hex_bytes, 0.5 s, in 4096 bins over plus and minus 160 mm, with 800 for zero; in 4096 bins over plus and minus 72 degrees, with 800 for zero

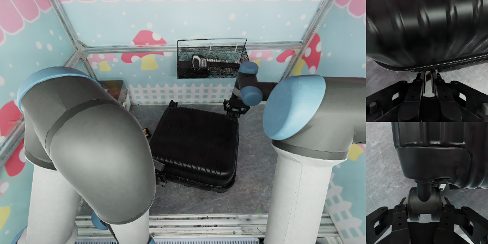R 270 709 620, -1 100 -3, -96 -1 29, 42. L -116 765 295, 20 89 41, 89 1 -45, 10. Camera 880, 0 78 63, 100 1 0

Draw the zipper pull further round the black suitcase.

8008008008017FE803FB47ED79C7F47E7813831E1F
